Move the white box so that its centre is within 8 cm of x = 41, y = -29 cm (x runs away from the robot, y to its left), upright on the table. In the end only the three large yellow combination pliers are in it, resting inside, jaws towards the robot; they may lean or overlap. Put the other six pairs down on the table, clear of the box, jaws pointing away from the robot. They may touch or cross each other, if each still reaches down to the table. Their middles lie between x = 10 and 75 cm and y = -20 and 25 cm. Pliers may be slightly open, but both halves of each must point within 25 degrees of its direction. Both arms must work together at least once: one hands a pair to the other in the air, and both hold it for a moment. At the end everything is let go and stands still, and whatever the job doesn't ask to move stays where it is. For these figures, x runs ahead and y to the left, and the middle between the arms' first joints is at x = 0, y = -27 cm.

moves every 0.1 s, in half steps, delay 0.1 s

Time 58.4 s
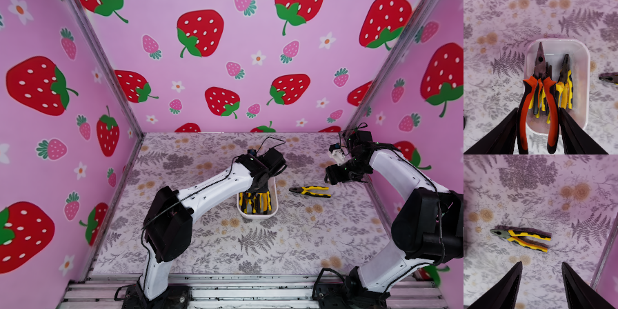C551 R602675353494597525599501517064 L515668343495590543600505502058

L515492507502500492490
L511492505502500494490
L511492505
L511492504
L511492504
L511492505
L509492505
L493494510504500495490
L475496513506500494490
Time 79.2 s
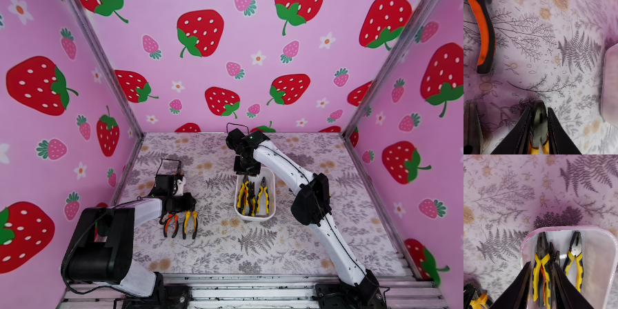C551 R515682366501598522599502486036 L456699340536583542592460502025

R507510498500502494500 L507528483494504494490
R507510498500500494500 L507528483494504494490
R504510499500500494500 L505528483494504494490
R505510497500500494500 L503524482493502496490
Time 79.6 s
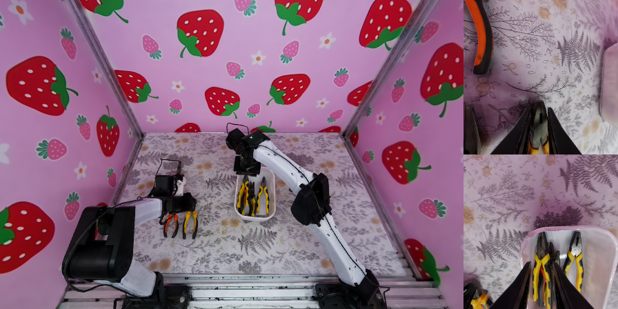C551 R515682366501598522599502486036 L457700340538582542591458501025

R505510497500500494500 L501520482492502500490
R504510499500500494500 L501520482491500501490
R504510499500500494500 L500522481491500501490
R504510499500500494500 L500522481491500501490
R504514501 L501518484491500501514
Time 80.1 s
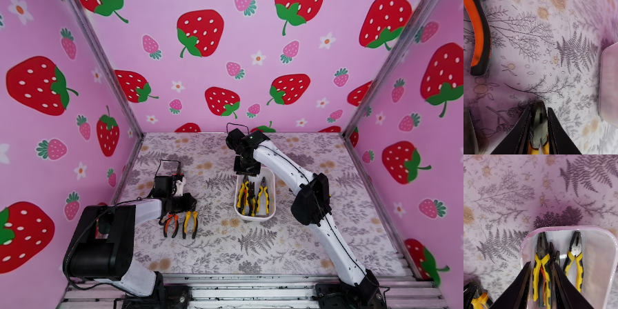C551 R515682366501598522599502486036 L457700340539581543590456501025

R504518501 L500514487491500501514
R503532503 L499502491491500501513
R506544502 L490498493487498507500
R503546505 L482462484487498509500
